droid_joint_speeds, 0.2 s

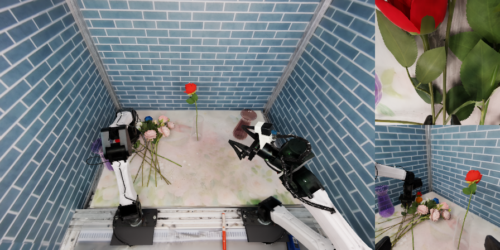R joints 24 36 48 -11 -24 0, 213 -137 400, 67 74 1, 74 -67 1, 92. L joints 10 129 105 -71 -9 -43, 404 403 56, -12 15 -98, 78 -60 -18, 17. Camera -145 73 876, 65 -2 -76, -1 -100 1

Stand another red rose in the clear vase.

[0.00, 0.00, 0.00, 0.00, 0.00, 0.00, 0.00, 0.03, 0.02, -0.15, 0.16, 0.02, 0.03, 0.82]
